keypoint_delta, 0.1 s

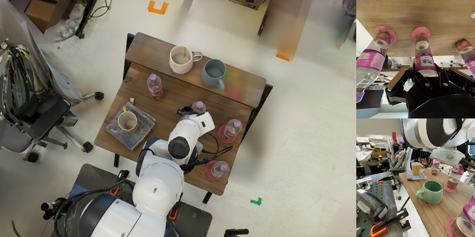R 87 1109 312, 25 78 57, -91 0 41, 59. Camera 1264, 0 97 24, 100 0 0

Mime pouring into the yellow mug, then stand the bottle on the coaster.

R500500499466499517539500484
